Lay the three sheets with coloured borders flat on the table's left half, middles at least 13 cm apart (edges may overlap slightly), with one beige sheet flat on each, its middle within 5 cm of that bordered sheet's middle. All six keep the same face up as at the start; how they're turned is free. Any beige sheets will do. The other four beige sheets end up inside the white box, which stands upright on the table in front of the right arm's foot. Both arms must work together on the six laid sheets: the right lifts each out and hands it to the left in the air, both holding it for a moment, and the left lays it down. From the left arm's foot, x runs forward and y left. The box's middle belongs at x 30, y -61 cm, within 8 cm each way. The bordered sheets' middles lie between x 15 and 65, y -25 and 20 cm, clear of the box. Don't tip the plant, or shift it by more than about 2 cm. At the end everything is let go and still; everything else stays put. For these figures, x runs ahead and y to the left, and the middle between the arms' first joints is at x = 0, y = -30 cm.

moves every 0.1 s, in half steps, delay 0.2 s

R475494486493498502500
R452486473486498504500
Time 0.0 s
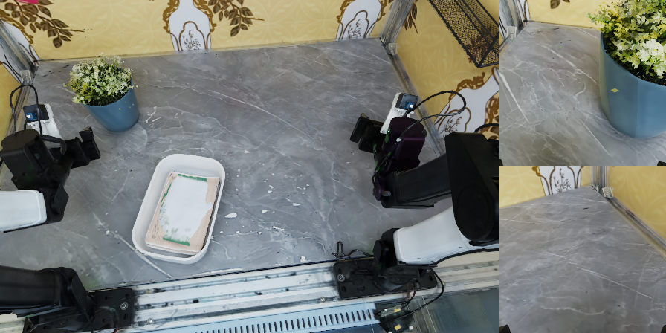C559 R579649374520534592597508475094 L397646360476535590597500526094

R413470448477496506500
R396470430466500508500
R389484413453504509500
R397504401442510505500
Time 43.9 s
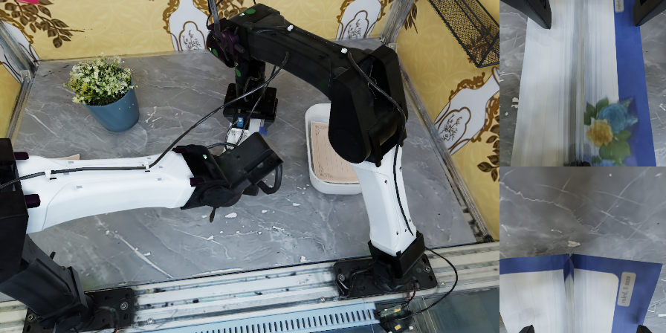C559 R500646364501600496599499484064 L495647338507574567598505484002

R647484531505490504500 L373494486507484490499
R662470539512486508500 L356484485510482486499
R659468547515480511500 L355488487512482487499
R652476545516476509500 L356498485510482488499
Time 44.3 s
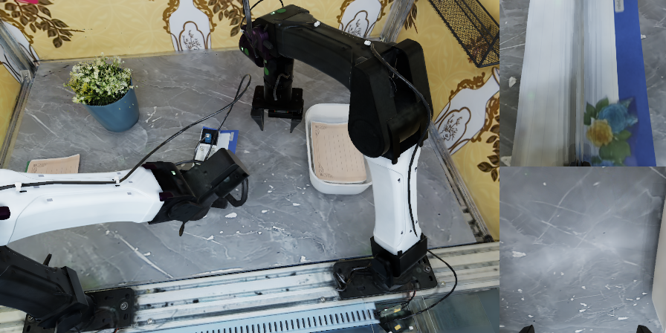C559 R519649365504599489599494485064 L475653333499575566599509490002

R650484542515474507500 L355504482509484492499
R621486535513474504500 L355504482509486492499
R593484531513476504500 L357506481508488494499
R548480521514480502500 L367520482506494495499
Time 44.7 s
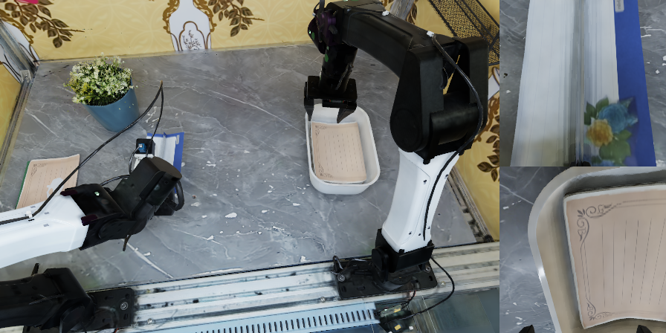C559 R546648371501600491599498489064 L447655330492573568600506505002

R517480514512484502500 L380536482503500499499
R501480509512490502500 L427554486500510500499
R500478508511494499500 L475554499503518499499
R500478508511498499500 L515538513507524498499
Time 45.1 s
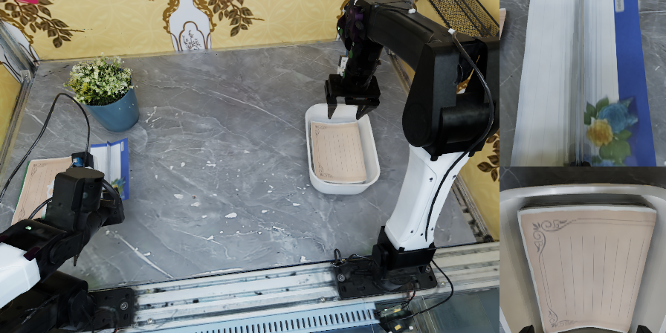C559 R555648373500600491600500496064 L419660325483572568598503522002

R500478508511498499500 L520516525513518498499
R500480508510500501500 L516502530518512497499
R500486506508500500500 L513506525516508496499
R501494504 L511500520512506495499
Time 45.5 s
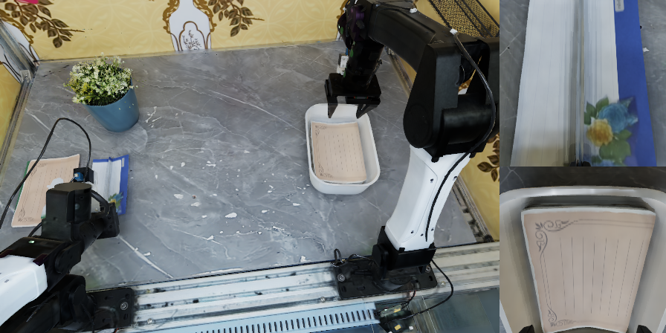C559 R555647373500600493600500498064 L418669323487574566599505515002

L510496516509504497499
R501504498 L507494511506504495499
R501504498 L508494509506504495499
R501504498 L508494509506504495499
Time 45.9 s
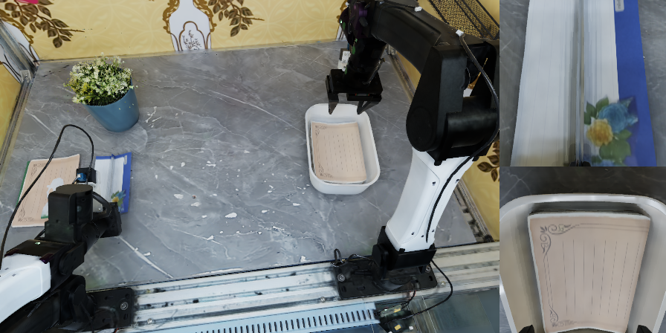C559 R555645374499600496600501498064 L418670325488572568599504513002

L508494509505502497499
L506494508
L504494508
L503494505
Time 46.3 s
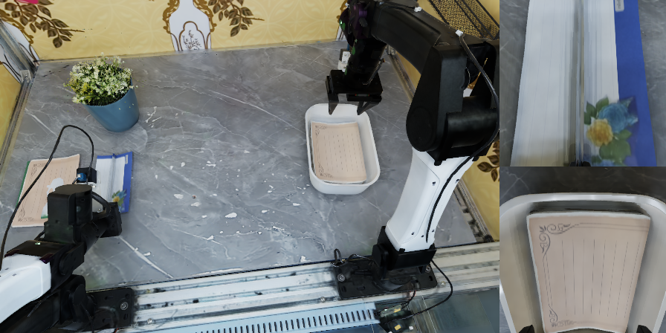C559 R555645374500600496600500498064 L418670325489572569599503512002

L503494505
L501496503
L501496503
L501496503
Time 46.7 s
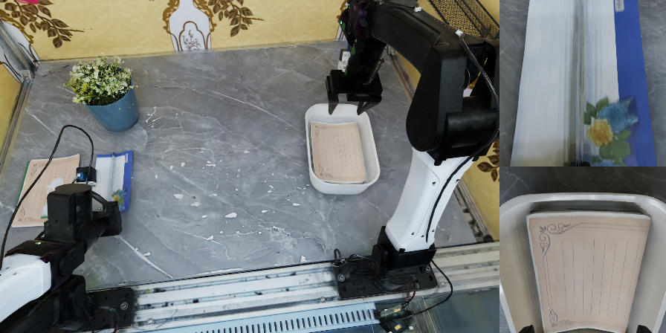C559 R555645374500600496600500498064 L418670325489571569599503512002

hold
hold
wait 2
R500528500 L499498502500500500535
R500554500 L499498502500500500535
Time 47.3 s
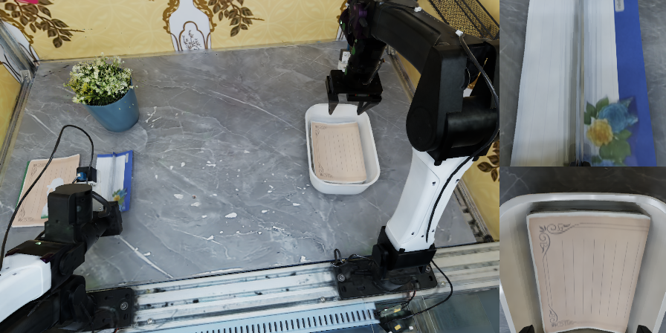C559 R555645374500600496600500498064 L419670325489571570599502512002

R499594502 L501470498500502500521
R497618510 L500442494502506501500
R497612518 L521400492500510500500
R495598524506500500500 L543384482494516500500
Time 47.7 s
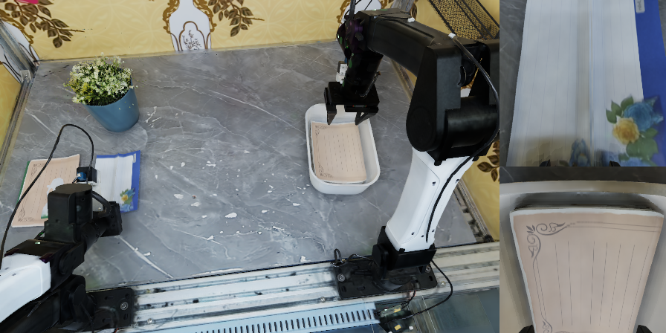C559 R555654372500600493600500498064 L419668326490571570599502512036

R495572524510500501500 L588420479482516503500
R497560516510500501500 L613462478477512506500
R496540511506500502500 L626494486478504510500
R496526511 L616490504487494509500
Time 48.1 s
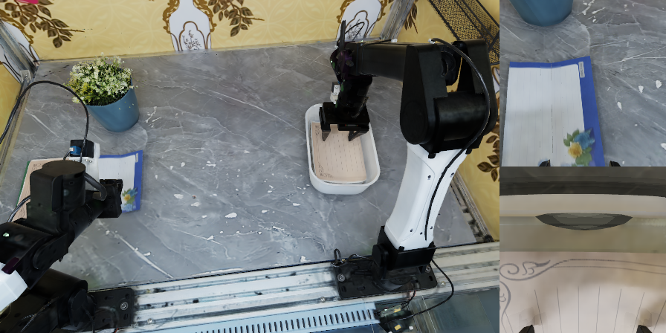C559 R555669371500600494600500498064 L432646328502565576600499498036

R497522510502500501492 L617470521499488504500
R497522510502500501492 L622456531506488500500
R498522508502500501485 L630452532509492499500
R498522506500500500489 L635460531506496500500
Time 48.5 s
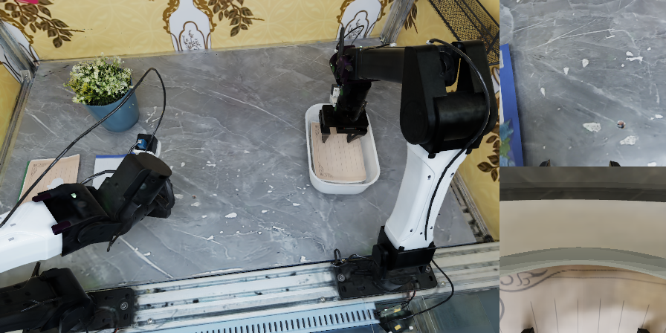C559 R555671372500600496600500498059 L457646328505573568599503488036

R499522502498500499483 L630472527503500503500
R499522497496500501488 L628482527503502505500
R499522497496500501481 L599494520502502507500
R499522496496500501486 L572502516501500509500
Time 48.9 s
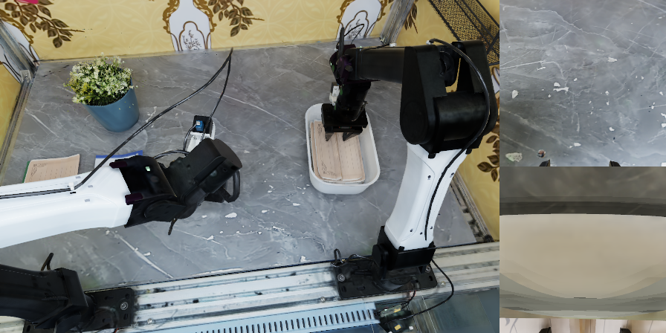C559 R555671373500600498600500498039 L483639332510571570599500485036

R500522494494500500471 L527506508501496511500
R498524493494500500477 L502504507501496511500
R499524491494500500493 L484504504501496511500
R501524490494500500500 L484504504501496509500
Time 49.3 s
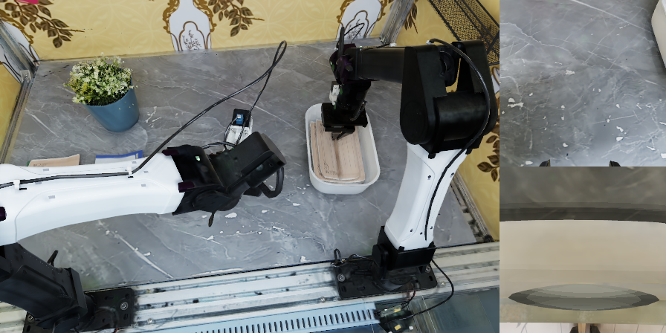C559 R555670374500600499600500498005 L497638335513571570598500483036

R501496490494502500500 L484504504501496509500
R501468490494504500500 L484504504501496509500
R499416489494506500498 L487504502500496508500
R499366496496508501498 L491504501500498506500
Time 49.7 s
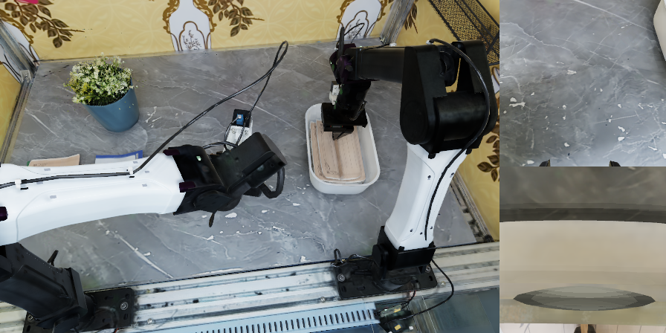C559 R555670374500600499600500498002 L497638335512571570599501483036

R460348494500510500498 L495502503
R422350480500512500498 L497504501
R378404456496512501498
R355450447492516500498
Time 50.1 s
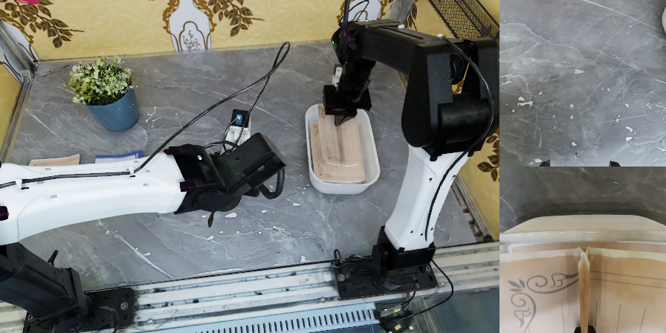C559 R552656376500600499600500496002 L496639335508571570599504484036

R351480446490520499498
R352488458494524500498
R354498470496526499498
R358502473494526498498
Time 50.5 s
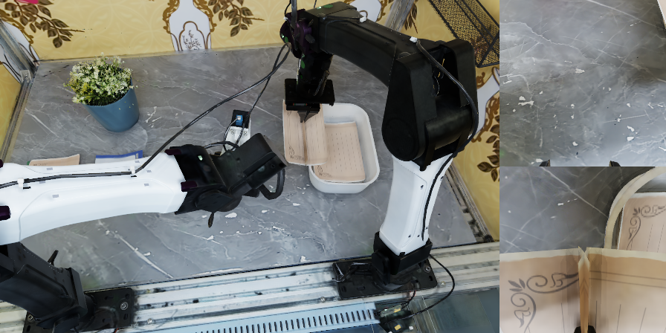C559 R527647369500600498600500496002 L495639335508571570599504484036

R386500477494524498498
R415496482496522499498
R462494486494518498498
R492492493494516498498
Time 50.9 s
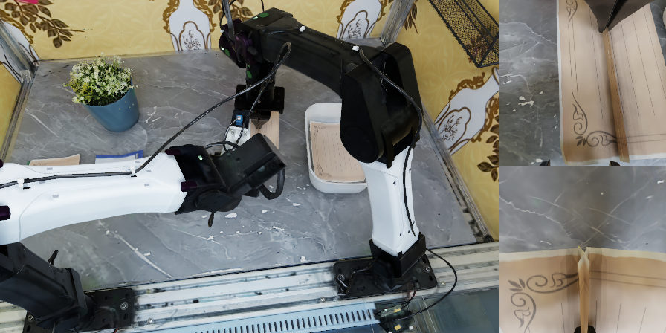C559 R502649366500600499600500491002 L495639335508571570599504484036

R506492495496512499498
R506494495496508499498
R505494497496506499498
R505494497
